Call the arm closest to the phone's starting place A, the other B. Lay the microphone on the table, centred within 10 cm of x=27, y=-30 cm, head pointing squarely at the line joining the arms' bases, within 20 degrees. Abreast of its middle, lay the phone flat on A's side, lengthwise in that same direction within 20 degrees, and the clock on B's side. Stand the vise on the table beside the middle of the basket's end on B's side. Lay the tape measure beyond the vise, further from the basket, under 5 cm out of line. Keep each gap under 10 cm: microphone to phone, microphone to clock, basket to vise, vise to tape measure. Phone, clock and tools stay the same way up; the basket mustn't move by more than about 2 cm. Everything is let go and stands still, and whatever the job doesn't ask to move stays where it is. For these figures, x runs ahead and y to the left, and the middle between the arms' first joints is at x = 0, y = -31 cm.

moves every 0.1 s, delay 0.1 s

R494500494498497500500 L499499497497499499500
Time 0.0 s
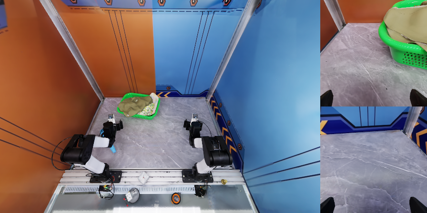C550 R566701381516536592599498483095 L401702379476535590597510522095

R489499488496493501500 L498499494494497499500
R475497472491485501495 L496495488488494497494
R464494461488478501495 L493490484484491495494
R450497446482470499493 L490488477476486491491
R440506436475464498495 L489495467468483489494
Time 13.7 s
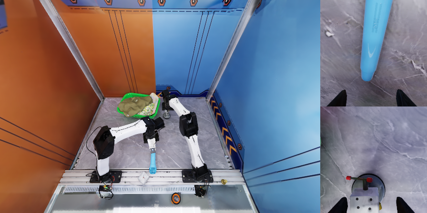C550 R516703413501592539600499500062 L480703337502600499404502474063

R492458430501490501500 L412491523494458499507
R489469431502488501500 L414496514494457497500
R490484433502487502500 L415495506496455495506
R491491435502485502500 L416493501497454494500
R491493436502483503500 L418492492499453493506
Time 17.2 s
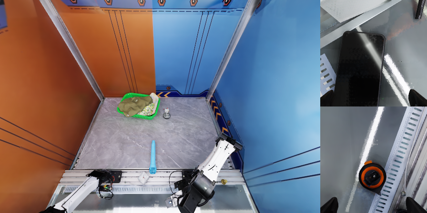C550 R527703253469595490467499594086 L368713181454586524550503587091

R503504502 L487503499507507503500
R503504502 L494502506507504502500
R503504503 L496501507506503502500
R502504503 L498502509505502502500
R502503502 L499503507504501502500
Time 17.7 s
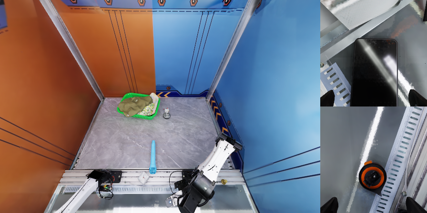C550 R527703254469595490468499595086 L364713178454584530555501583091

L499504506503501501500
L499504505503501501500
L499504505503501501500
L499504504
L500503502
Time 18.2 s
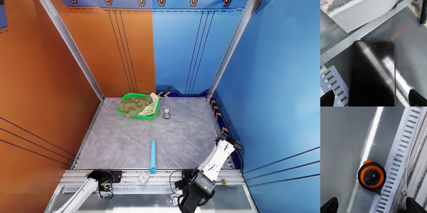C550 R527704254469594490468500595086 L363713179453582532556500583091

hold
hold
hold
R499505499 L498504501
R498511497500499500500 L496507501500502500500
R495524495 L496513501
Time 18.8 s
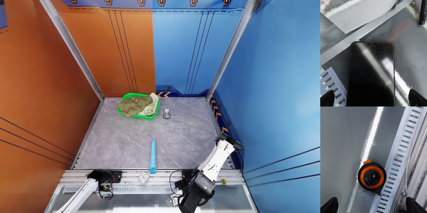C550 R527705254469594490468500595086 L363714180453582533556499583091

R493533493500498500500 L496517500
R491535492 L498518498
R489531491498498502500 L499517497
R488521490497498503500 L499514495
R487514490496498504500 L499513495
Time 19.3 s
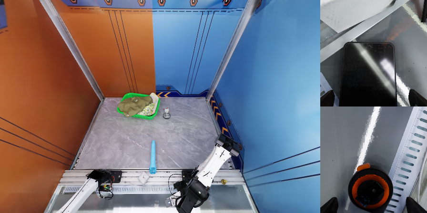C550 R527718254471596493467498594086 L362719181454581536558497582091

R489510491497498503500 L499511495
R492508494498498502500 L499510496
R495504495 L499507497
R496502497 L499505497
R497501498 L499504497
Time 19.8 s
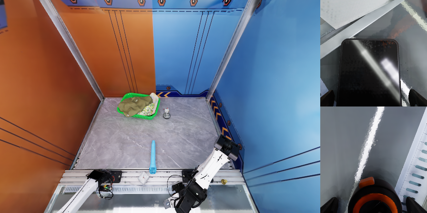C550 R525722252469594490467499594086 L362722181454581535558498582091

L499503497
L499502497
L500502498
L500501498
hold
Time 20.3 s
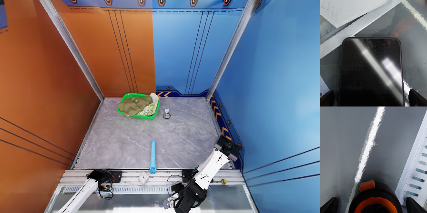C550 R524722251468594490466499594086 L362723180453582534558499582091

R501500499499500499460 L500501500500500500466
R501500499499500499460 L500501500500500499466
R501500499499500500471 L500500500500500499482
R501500499499500500482 L500500500500500499482
R501500499499500500482 L500500500500500499482
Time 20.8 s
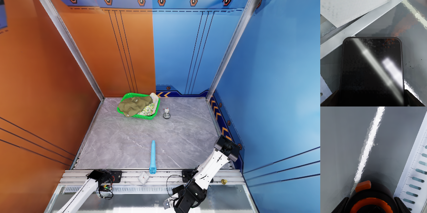C550 R524722251468594490466499594056 L362723180453582534558499582076

R501500500500500500482
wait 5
R500494500 L501492500
R500488500 L501484500
R500474501 L511471510499497499490
R497459500 L521458520499493499490
R493446503499503501490 L539456540498486498490
R493443509499505501490 L550454548493481497490
